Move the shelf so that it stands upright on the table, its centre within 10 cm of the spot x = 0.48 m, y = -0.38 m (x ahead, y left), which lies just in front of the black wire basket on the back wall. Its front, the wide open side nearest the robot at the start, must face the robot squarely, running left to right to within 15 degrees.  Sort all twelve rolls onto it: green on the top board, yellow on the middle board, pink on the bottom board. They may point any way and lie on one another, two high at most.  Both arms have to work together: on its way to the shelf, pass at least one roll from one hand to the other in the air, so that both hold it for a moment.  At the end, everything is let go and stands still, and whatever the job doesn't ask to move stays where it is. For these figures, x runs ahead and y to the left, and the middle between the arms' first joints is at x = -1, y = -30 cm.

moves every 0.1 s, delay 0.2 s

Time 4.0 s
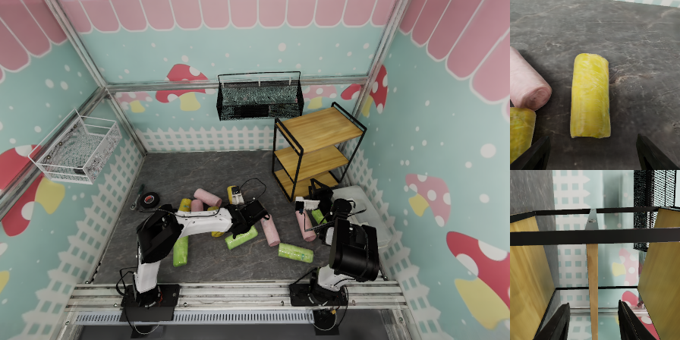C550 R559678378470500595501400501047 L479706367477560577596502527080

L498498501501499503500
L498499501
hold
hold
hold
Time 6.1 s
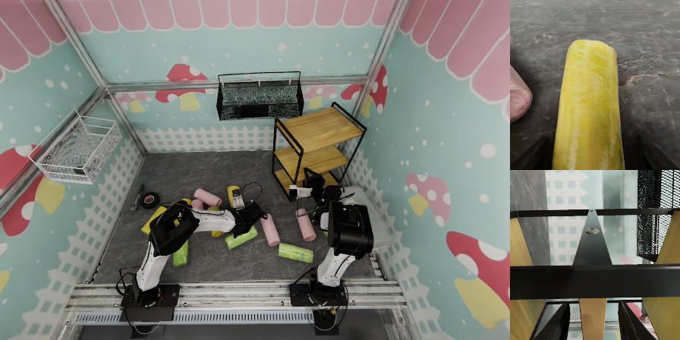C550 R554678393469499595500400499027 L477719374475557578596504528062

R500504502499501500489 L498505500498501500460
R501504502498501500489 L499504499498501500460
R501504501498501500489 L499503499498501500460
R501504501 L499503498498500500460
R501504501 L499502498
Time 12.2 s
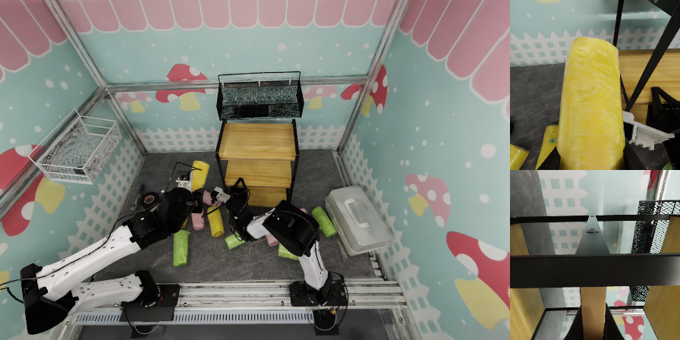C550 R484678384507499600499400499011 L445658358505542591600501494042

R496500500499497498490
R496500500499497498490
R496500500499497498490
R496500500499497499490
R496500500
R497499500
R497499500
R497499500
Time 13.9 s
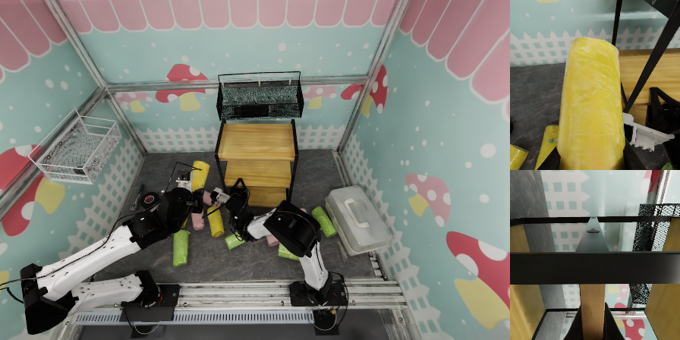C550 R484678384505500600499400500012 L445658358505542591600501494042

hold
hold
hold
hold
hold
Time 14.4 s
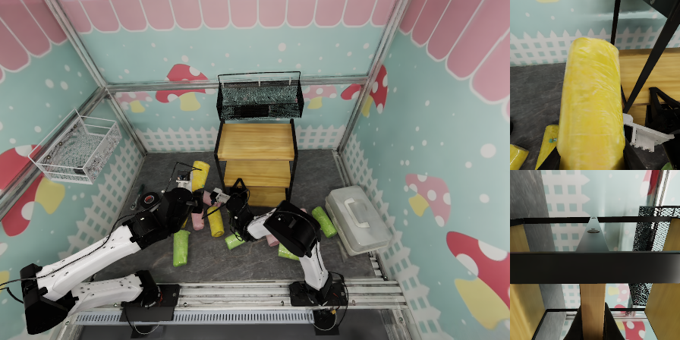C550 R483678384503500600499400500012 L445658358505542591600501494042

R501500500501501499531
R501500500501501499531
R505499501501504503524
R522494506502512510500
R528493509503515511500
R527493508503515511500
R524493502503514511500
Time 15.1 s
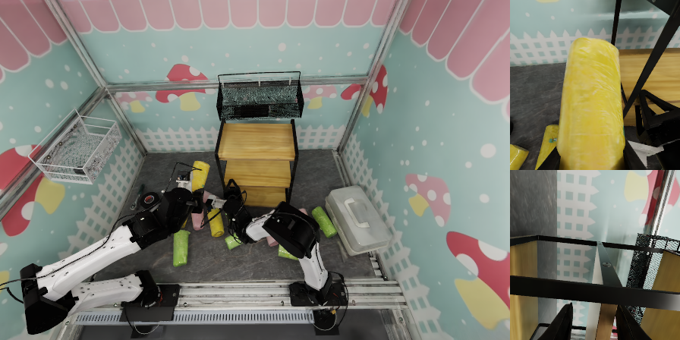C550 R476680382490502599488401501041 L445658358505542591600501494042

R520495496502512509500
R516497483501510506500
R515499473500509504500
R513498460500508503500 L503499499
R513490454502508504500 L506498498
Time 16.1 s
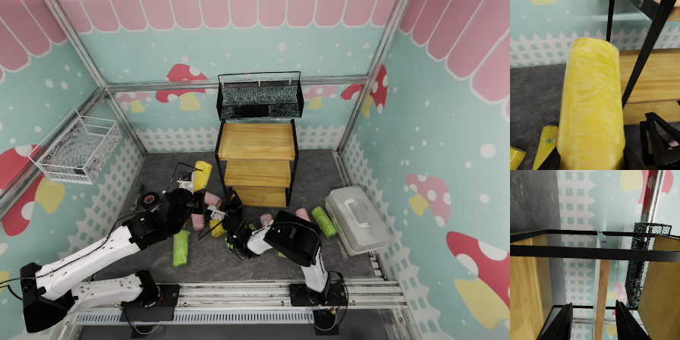C550 R478680366496502600499400502041 L448657356507542591600501491042

R537511470487519518527 L515497498502494500490
R539516469486520517527 L516496498502494500490
R540515470487521517515 L518497498503493500490
R541513469488521518500 L521498497503494500490
R545512469488521517500 L526498497503496499490
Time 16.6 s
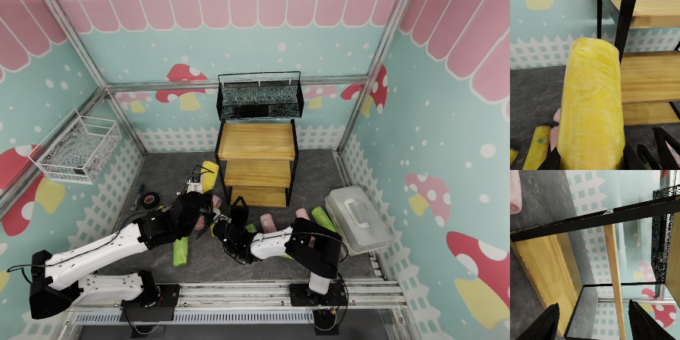C550 R484684356506523597525405521068 L455655354503539592600503495042

R547511468489520517500 L530497497503498498490
R546509469489519517500 L535497497503500497490
R543507469490518518500 L539498497503502496490
R540505471490517519500 L540501497502502496490
R537504472490516519500 L539503498502502496490
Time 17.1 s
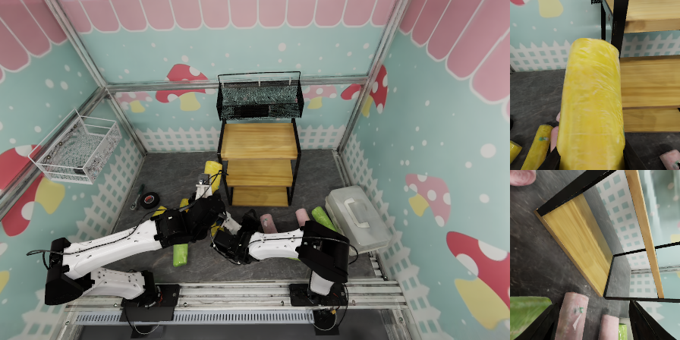C550 R495691345517545588551420531068 L462655353495535593600507503042

R537505472491515518500 L536507500502502496490
R537508472491514516500 L533510501502502496490
R531506480494511509500 L526510500502502496490
R527504483495510508500 L524511500501503497490
R525503485496508507500 L523512499500504497490
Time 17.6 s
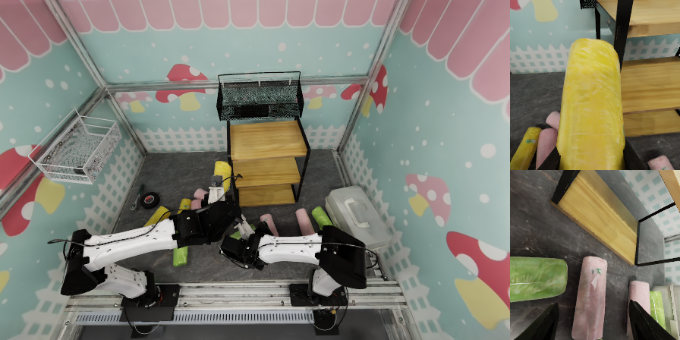C550 R503694337516562577573441533068 L469656353493532595600505505042

R526503485497508506500 L522514499500504498490
R523499489499506503500 L521515499499504499490
R520499492500505502500 L519516498499504499490
R519499493501505501500 L517516498498505500490
R520498493501504500500 L517517497498505500490
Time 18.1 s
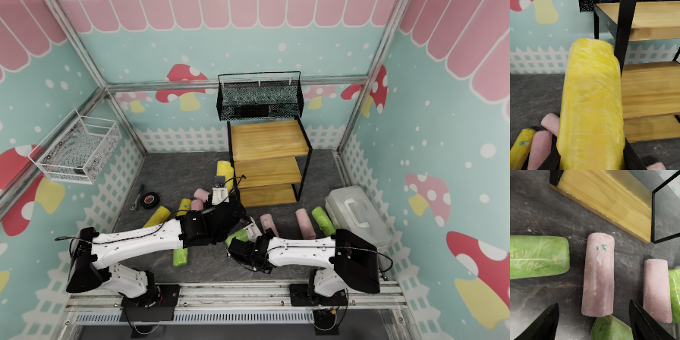C550 R508697331513572568584455531068 L472656355492529595600503507042

R519497494501504500500 L517518497498505500490
R519497494501504500500 L516519497498505501490
R520498494501504500500 L516521497498505501490
R519498496502504498500 L515520497498505502490
R517497498503503497500 L515520497497505502490
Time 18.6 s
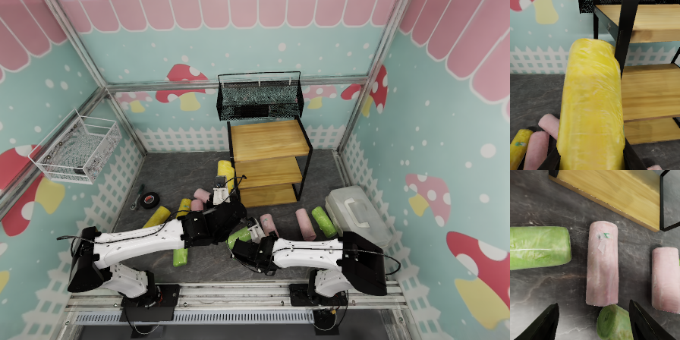C550 R510698328510576564588464530068 L473656355492528596600501508042

R516496500504502495500 L515519496497505503490
R515495501505501495500 L514519496497505503490
R515494502505501495500 L514519496497505503490
R515494502505501494500 L514519496496506503490
R513494503506501495500 L513518496496506503490
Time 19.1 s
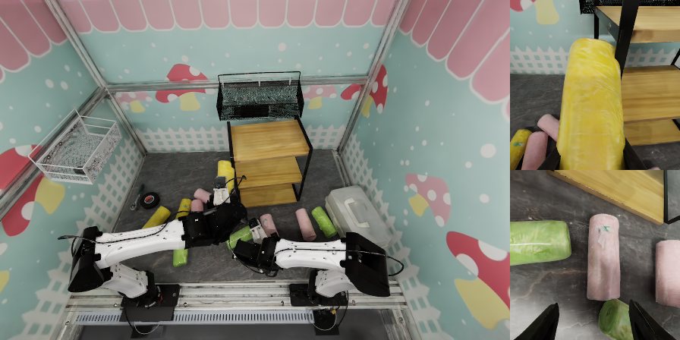C550 R511699327509578562589466529068 L473657355492527596600500508042

R510494504506501496500 L510514497496505503490
R507495504505501497500 L507510498497504502490
R504495504504501499500 L504505499498502501490
R501497503
R499499502
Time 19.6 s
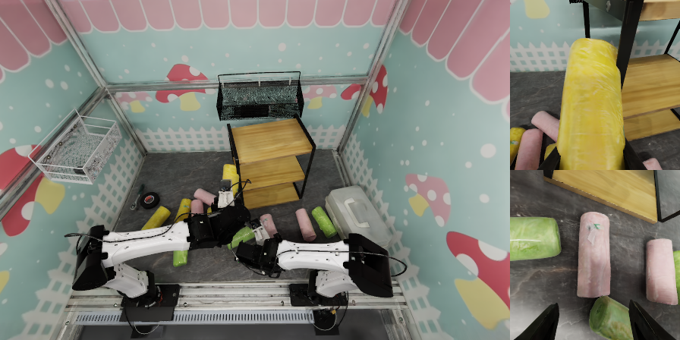C550 R514698328513575565588461527068 L476661354496530595600503503042

R499500500 L498498500
L497498500
L496497501
L496497501
L496497501
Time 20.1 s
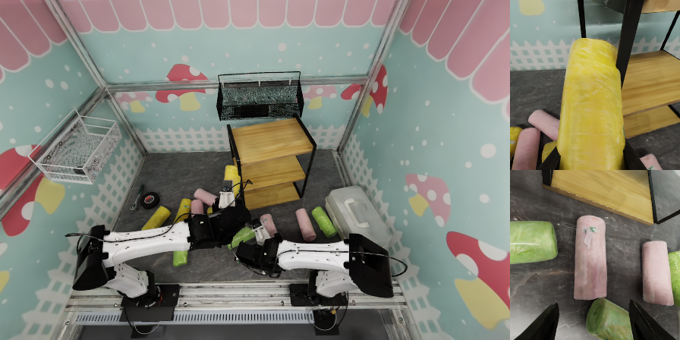C550 R514697328513573567588460526068 L477662354497531595600503502042

L497497501
L497497501
L498497501
L498497501
L499497501
R498498506503496495500 L497494499
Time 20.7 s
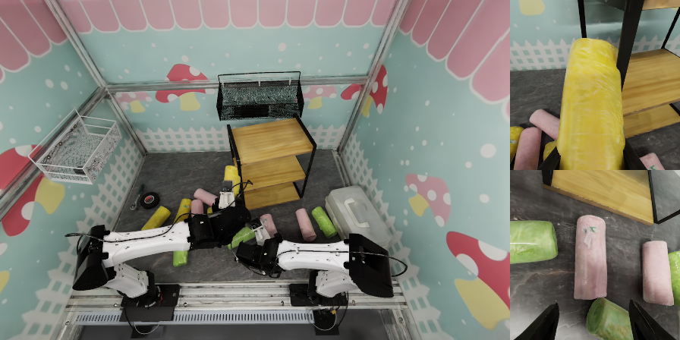C550 R514697328513573567588460526068 L477662354497532595600504502042

R495496513506493491500 L495492497
R494493521510490487500 L493489494
R492491526513488485500 L491485491
R493488531515487484478 L488480488502500497490
R493487533516486482478 L486476487502500496490
R494485535517485481487 L484474485502500496490
R492484536517485481500 L482476484502499496490
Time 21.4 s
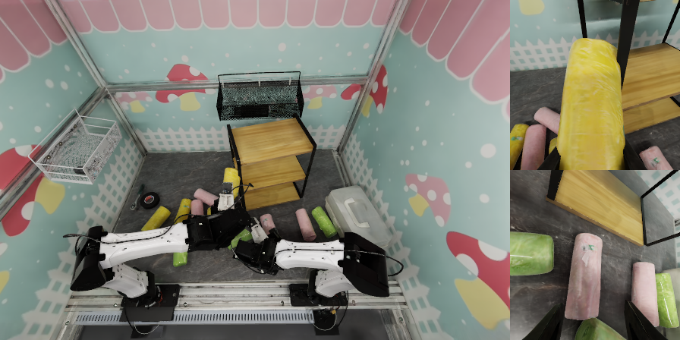C550 R512696335514562577576444532047 L475661350498533594600506500042

R492482537518484481500 L479480484502498497490
R491478538518484482500 L477482485503498497490
R491474538519483483500 L475486486503497497490
R490470539520483484500 L472490487503496498490
R489468538521483485500 L471496489503495500490
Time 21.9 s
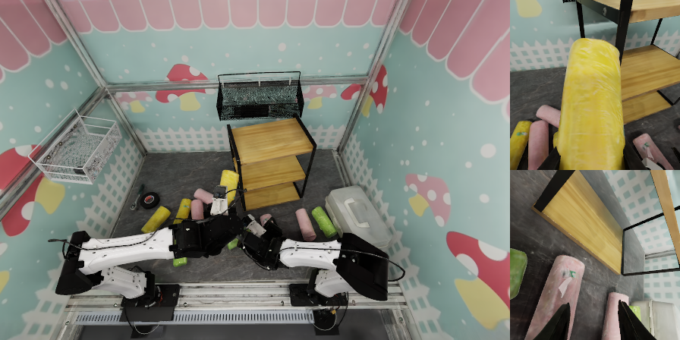C550 R513695346512546588552422533047 L473656343505534594600503494042

R488466537521482486500 L470498491504495501490
R487466534520481486500 L472498494504495500490
R487466532520480486500 L473496496504495500490
R487466528520479486500 L478494499504494499490
R487465524519479488500 L482495501504494500490
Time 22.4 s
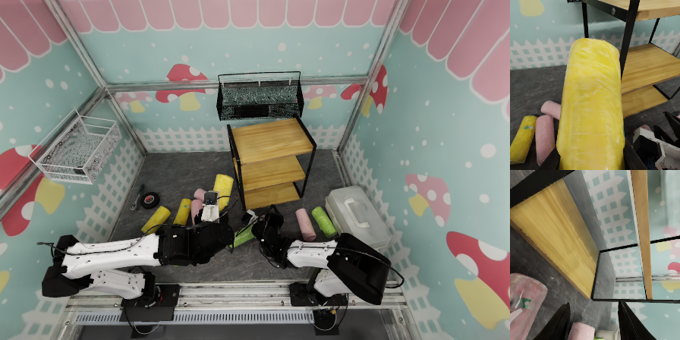C550 R516691358506527596528407525047 L468656338506534594600503492043

R486468517516482492500 L485496503504494500490
R486469513516484493500 L485496503504495500490
R488474511514485493500 L486495503504495500490
R491479510513486493500 L486495503504495500490
R492480507511488495500 L488495503504495499490
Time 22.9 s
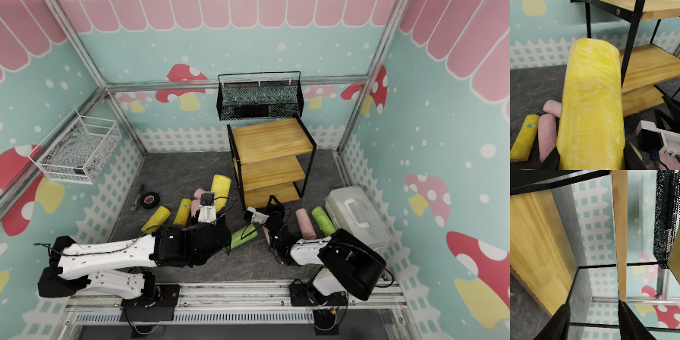C550 R516685363494515599512402515047 L467656338506534594600503493043

R491480505511488495500 L491496503503496500490
R493479505512488494500 L495499502
R495479505512488494500
R494481504511489495500
R492483502509491497500
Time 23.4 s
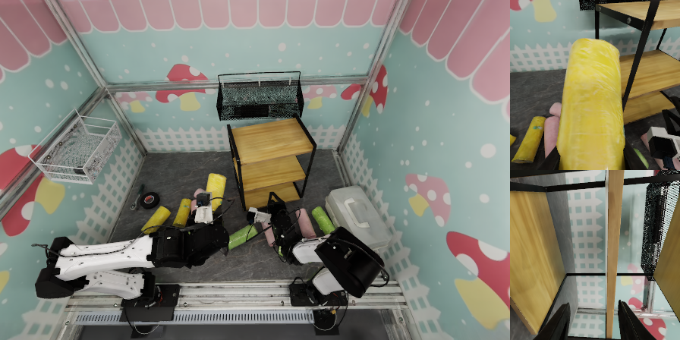C550 R517683366486507599501400508047 L464654338502530595600503497043

R491486501508493499500
R492488501506494500500
R494489501505496500500
R495489501505496501500
R496490501505497501500
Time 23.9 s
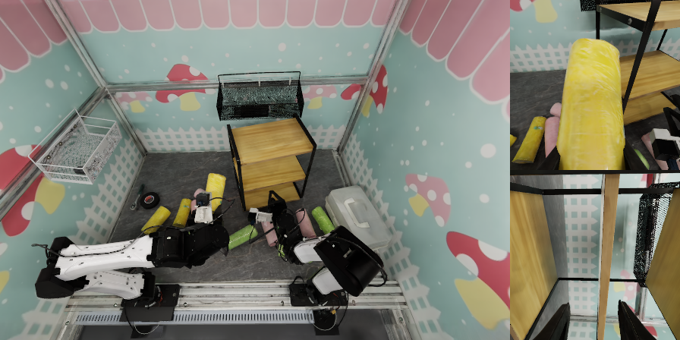C550 R516681366481505598498400504047 L464654338502530595600503498043

R497492501504498501500
R498496501
R500498500
hold
hold
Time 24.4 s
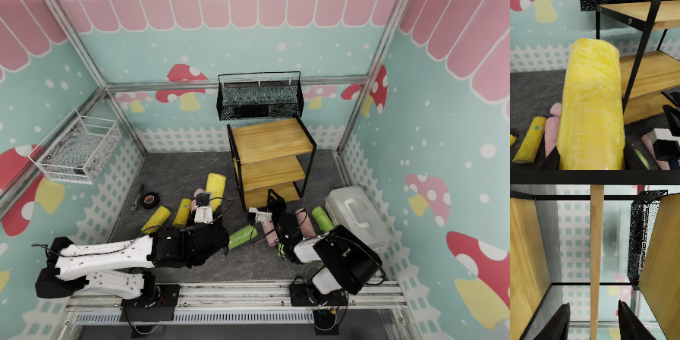C550 R515678366477500597498400499047 L464654338502530595600503498043

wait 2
R498502515
R495503530
R492501535
R488494534
R488490531502498502500
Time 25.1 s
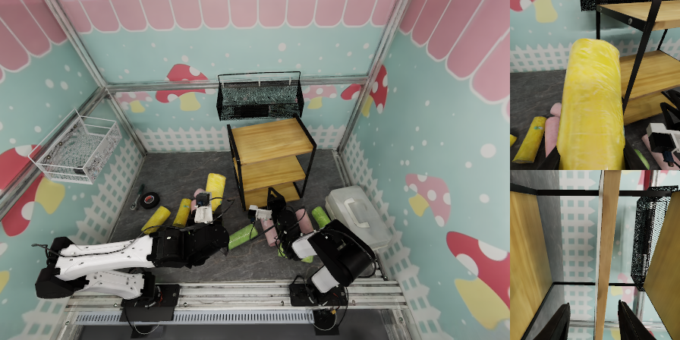C550 R515682374480503598496400502047 L464654338501530595600503498043

R490491526502499502500
R491494520
R493499510
R496500506
R497499504
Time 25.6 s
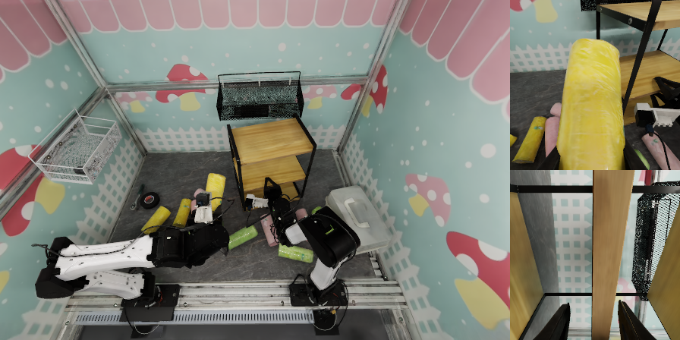C550 R512680382479500598498400500047 L464654338501530595600503498043

R497498503
R497498503500499501460
R497498503500499501460
R498499503500499500474
R498505501498499499489
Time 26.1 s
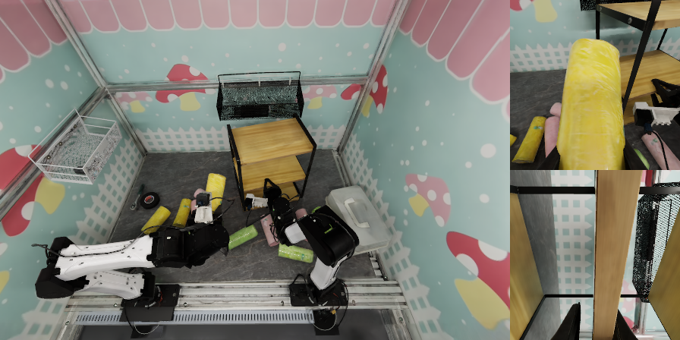C550 R512678383479498598500400498011 L464654338502530595600503497043

R498505501498499498490
R499505501498499498490
R499505501
R499505501
R493504499
R488503498498498498490
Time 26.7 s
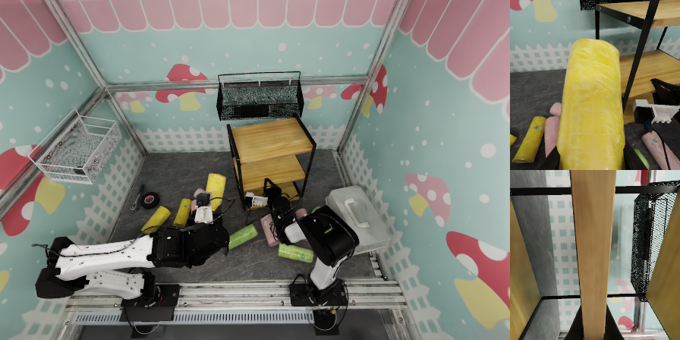C550 R512678383479498598500400498011 L464654338502530595600503497043

R483503496498498498490
R478503494
R475504493499501498490
R472504493499502498490
R470504494499503498490
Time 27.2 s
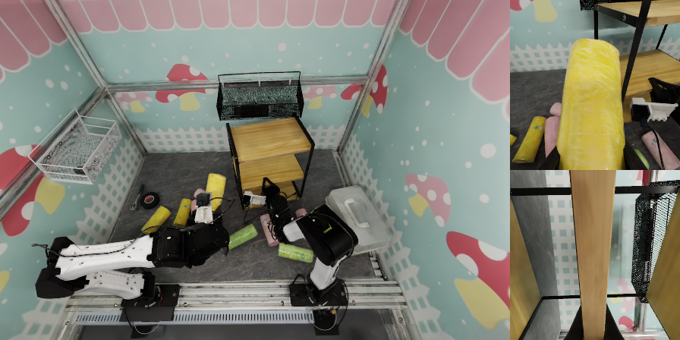C550 R509678384482499598500400499011 L464654338502530595600503497043

R469503496499504498490
R469504497499504498490
R470504498499504498490
R475504497499502498490
R478503497499501498490
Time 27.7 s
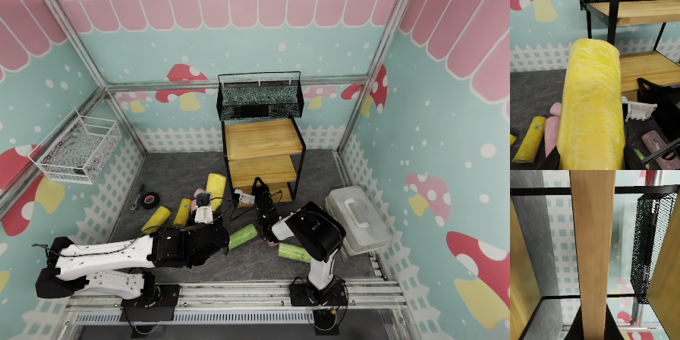C550 R500678385491499600500400499011 L464654338502530595600503497043

R481503497499501498490
R483503497
R489503496499501498490
R495504495499502498490
R500503494499503498490
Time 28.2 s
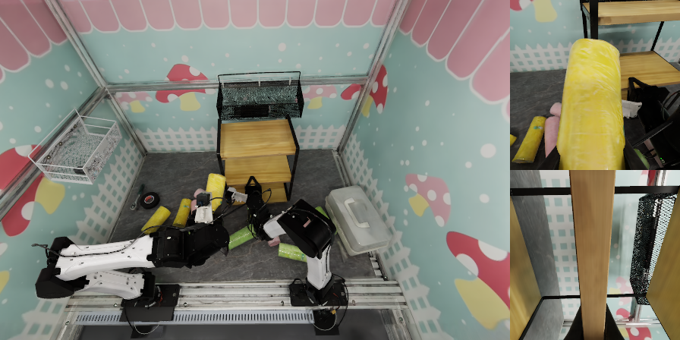C550 R496678386496499600500400499011 L464654338502530595600503497043

R503503495499505498490
R504503495499504498490
R503504495499504498490
R503504495499504498490
R503503495499504498490
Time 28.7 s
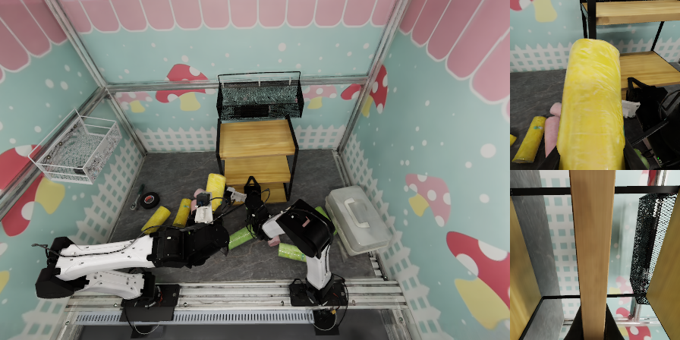C550 R495678386496499600500400499011 L464654338502530595600503497043

R503503495499504498490
R503503495499504498490
R503504495499503498490
R504503496499503498490
R504503497499502498490
R504503498
R504503498
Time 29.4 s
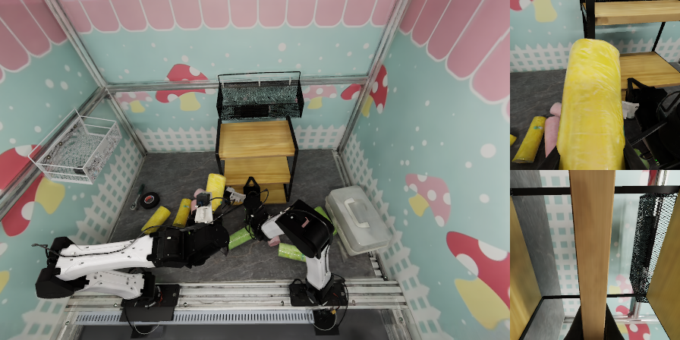C550 R495678386498499600500400499011 L464654338502530595600503497043

R504503499
R504503499
R504503499
R503503499
R503503499
R503503500
R503503500
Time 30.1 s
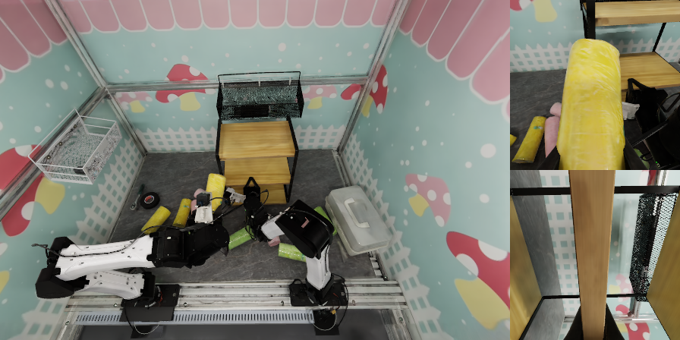C550 R495678385498499600500400499011 L464654338502530595600503497043

R503503500
R503502500
R502501500
R502501501
R502501501
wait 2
R501501500500501499531
R501501500500500499531
R499500500500500501524
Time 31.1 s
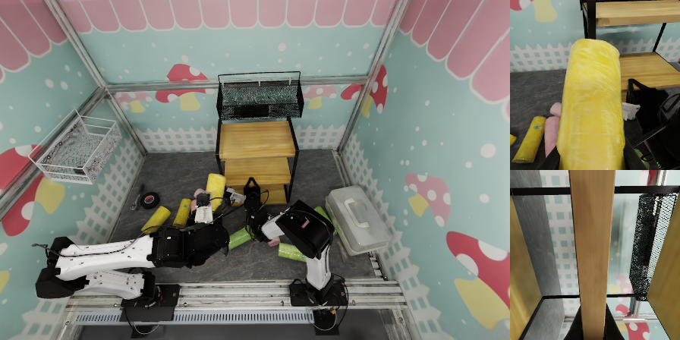C550 R496679385499500600498400499015 L464654338502530595600503497043

R493489502504497509500
R493488502504497510500
R493488502504497510500
R493489499504497509500
R494489496504497508500
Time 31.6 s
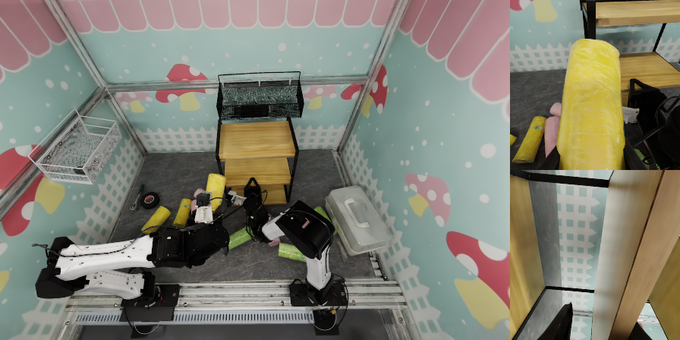C550 R497682384501503600490401504042 L464654338502530595600503497043

R495489484504497506500
R496489474504498505500
R497489461504498505500
R498488456503499505500
R501488463503500505500
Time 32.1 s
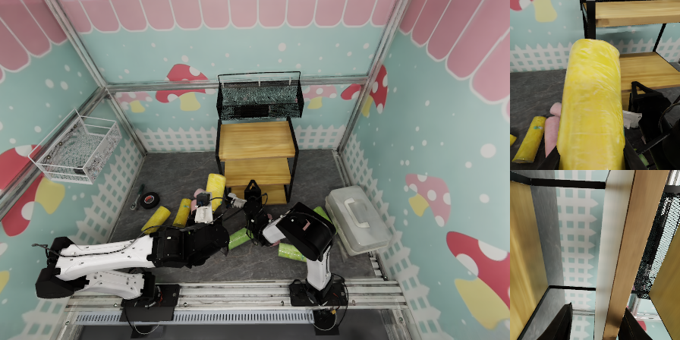C550 R497682380500503600493400503042 L464654338502530595600503497043

R506489471497501507500
R510493477491502508500
R513498477485503508500
R513507475480502507500
R514518474476502505538
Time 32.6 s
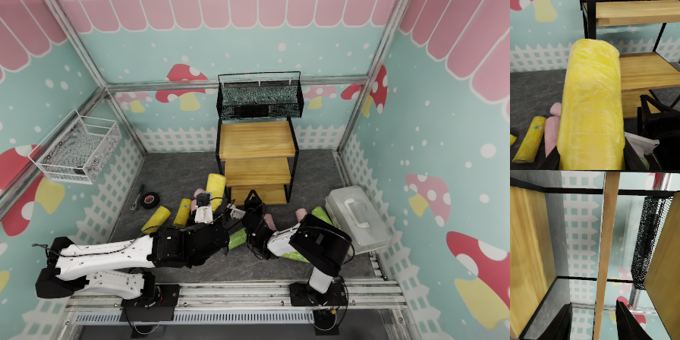C550 R498679366500507600497400507042 L464654338502530595600503497043

R514522474474502504538
R514522473473502505520 L503500501
R514522472472501505500 L506501502
R515522470471501506500 L511502504
R516522469470500507500 L514501505500499498490
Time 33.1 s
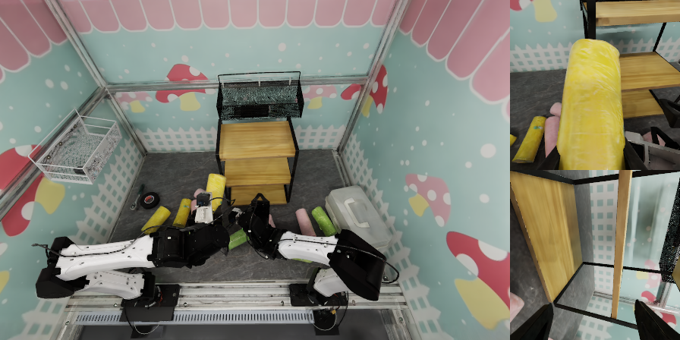C550 R504682357503533594504406533079 L464655338501530595600503497043

R517522469470501507500 L518500507500498497490
R517521468469501508500 L520497508500498496490
R516520469469501508500 L521496510501498494490
R515519468469501508500 L521496511501498493490
R514517468470500509500 L521498513501497493490
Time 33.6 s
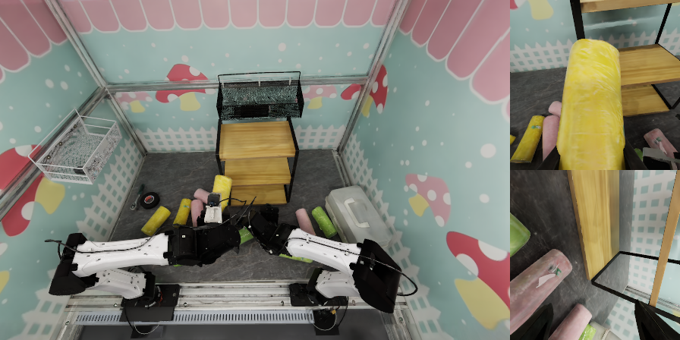C550 R512689348503563578510422562079 L469659340498531595600509499043

R513516467470500509500 L523498514501497493490
R512515467470500509500 L521498516501497493490
R510513467471500510500 L520498516501497494490
R509512468471499510500 L517496517501497494490
R508511468473498510500 L516495517502497494490
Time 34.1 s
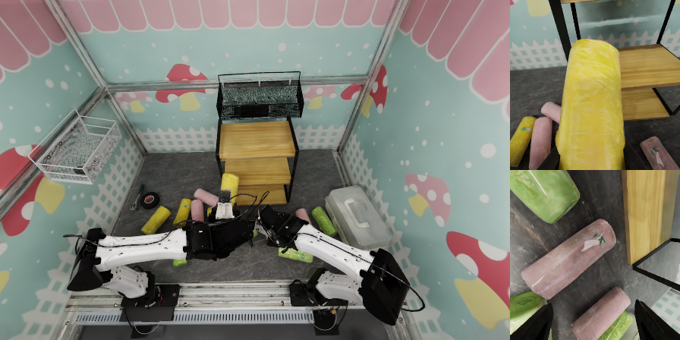C550 R522696338502588548519452586079 L475663346494531595600508504043

R501505476480496509500 L512493513502499494490
R498503477482495509500 L511492511502499495490
R497502480484495508500 L510490510501499495490
R499502482485496508500 L510491510501499496490
R496500485488496507500 L508492508501500496490
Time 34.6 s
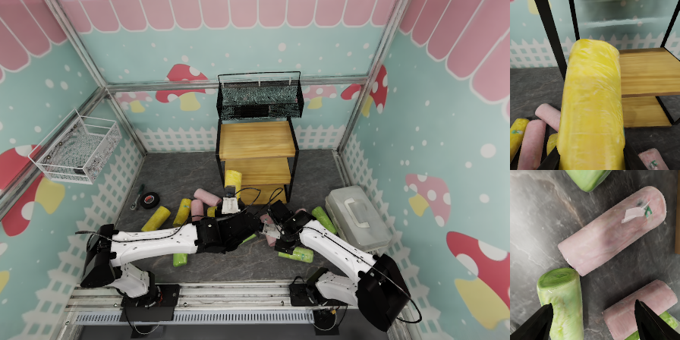C550 R528700330498597524525477594079 L478664351491531595600506507043

R495500487489496506500 L507492506501500497490
R495500488490496506500 L507491505501500497490
R496500489490497506500 L507491506501500497490
R496500489491497506500 L507491506501500497490
R496500489490496506500 L506491506501500497490
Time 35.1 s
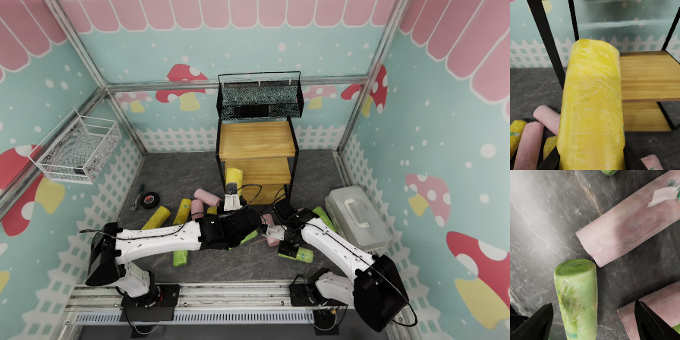C550 R530702327496599514526487596079 L479664353490531595599505509043

R496500489491496506500 L507491505501500497490
R495499491493496506500 L507492503501500497490
R493497493495496505500 L506492502501501497490
R492497495496497505500 L505492502501501497490
R493497496497497505500 L505492502501501497490
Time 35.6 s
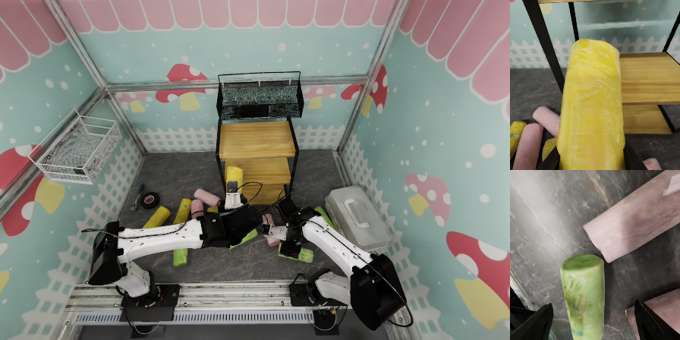C550 R531703325494600507526495596079 L480663354489531594599505509043

R493497496497497505500 L504493502501500497490
R493497497497497504500 L503494501
R493497497498498504500 L502497501
R495497499499498503500
R497498499
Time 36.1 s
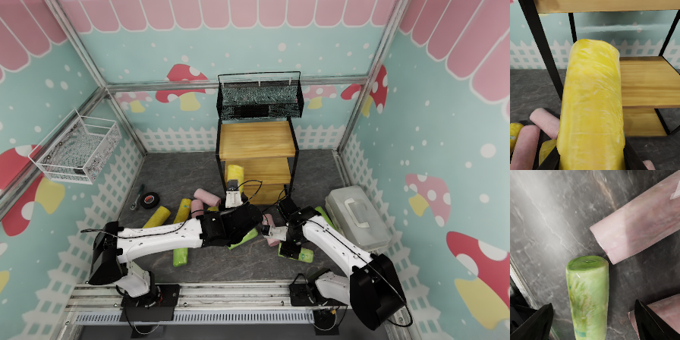C550 R530702324491599504525498597079 L481661354491530595600503509043

hold
hold
hold
hold
R499511500500501499500 L499505514
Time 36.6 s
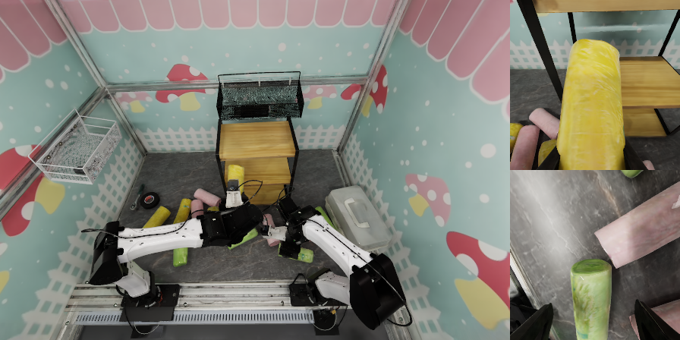C550 R529702324489599503523499597079 L481661354491530595600503509043

R498522499500502499500 L498510528
R498532498 L497515539
R499528497 L500516528
R498525500501503500500 L503518526499503502490
R497523502502503500500 L505518528499503501490
R498525501501503500500 L504519530499503501490
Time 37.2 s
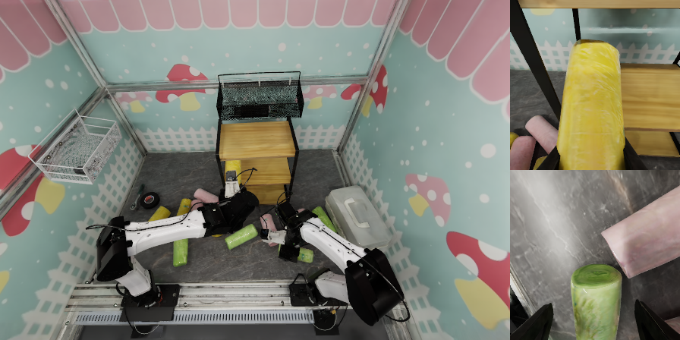C550 R529709323490599502524500597079 L479664367487530595599501513043

R498522500 L501521534499502501490
R499519501 L502519533499504501490
R498513501 L504514527500504500490
R500510499 L505510521500504500490
R500508498 L507505510501504500490
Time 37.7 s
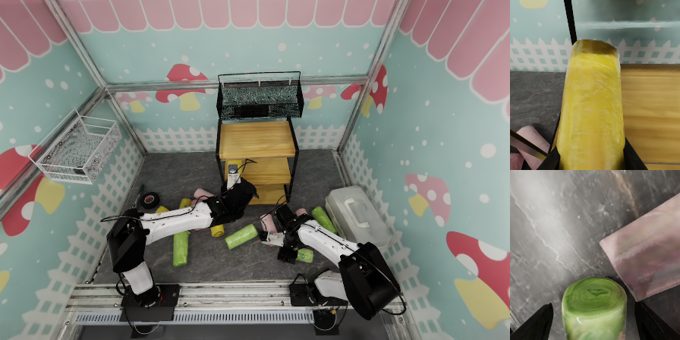C550 R528715323489599503525500597079 L478672380486532594599503514043

R502507497 L508501504501504499490
R502507496499502498460 L507498501501503499490
R502508495499502498460 L505498500
R502506496499501498460 L504499499
R503505498499501499460 L504499499
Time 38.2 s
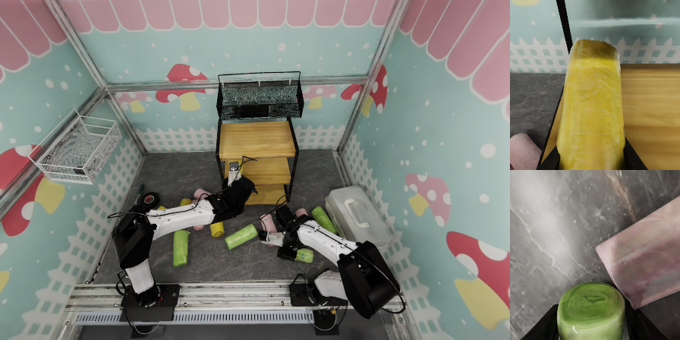C550 R528715324489599504525499597052 L478673383488531594599503512043

R503503498500501499461 L504499499
R503502498500500499461 L503500499
R503502498499500499461 L502500499
R503502498 L501500499500501500517
R503502498 L501501499500501500517
